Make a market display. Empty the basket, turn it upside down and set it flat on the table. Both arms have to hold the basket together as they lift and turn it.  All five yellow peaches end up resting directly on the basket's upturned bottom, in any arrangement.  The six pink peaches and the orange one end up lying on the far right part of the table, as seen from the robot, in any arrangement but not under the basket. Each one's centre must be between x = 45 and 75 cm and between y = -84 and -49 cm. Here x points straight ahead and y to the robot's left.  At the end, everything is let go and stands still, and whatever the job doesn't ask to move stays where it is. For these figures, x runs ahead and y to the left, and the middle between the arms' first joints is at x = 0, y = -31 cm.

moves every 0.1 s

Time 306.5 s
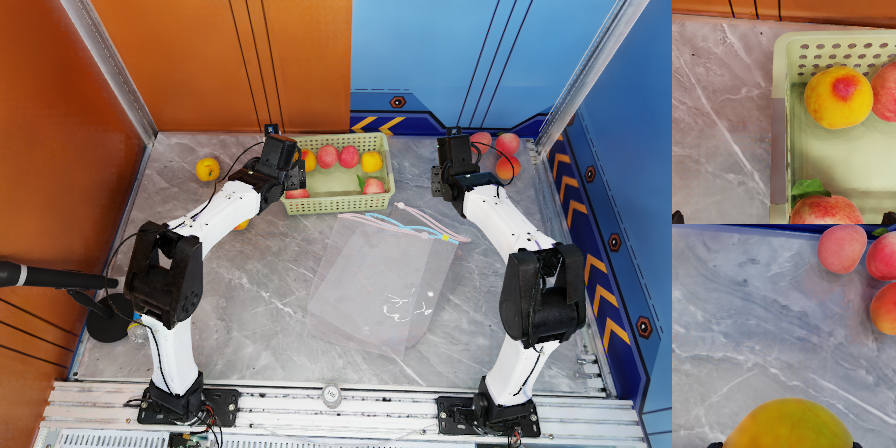C560 R568700398526571565596477488053 L461703407494568574600501507087

R535477504513508506500
R535478504513507506500
R540480500513508506500
R536479503512508505500
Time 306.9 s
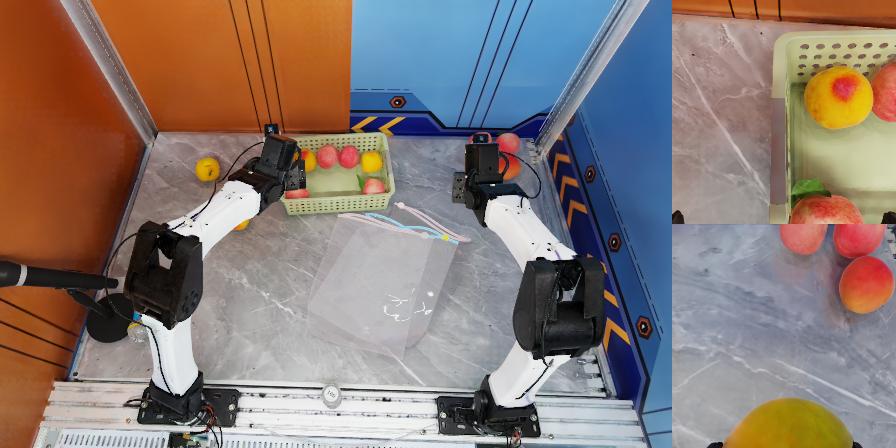C560 R579701393525572564597483481053 L461703407494568574600501507087

R536478503513507505500
R536479503513507505500
R541482499512507505500
R537480503512507503500
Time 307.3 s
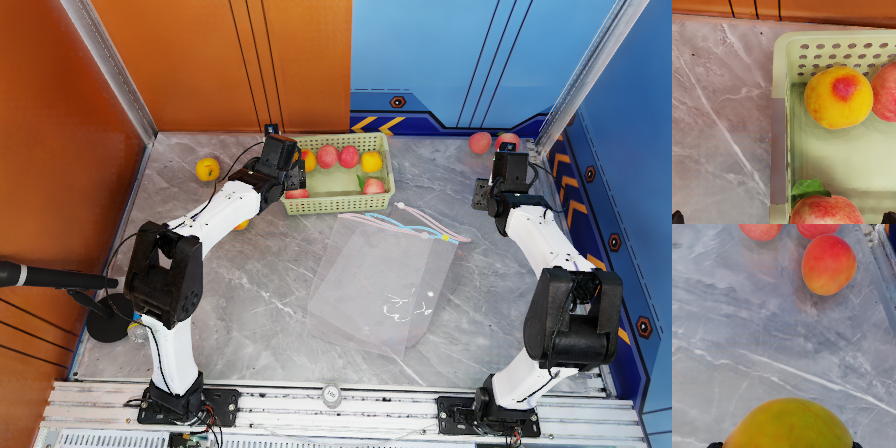C560 R590702388525573564596490474053 L461703407494568574600501507087

R536481504512506503500
R537483503512506502500
R541486500511506503500
R537485502511506501500
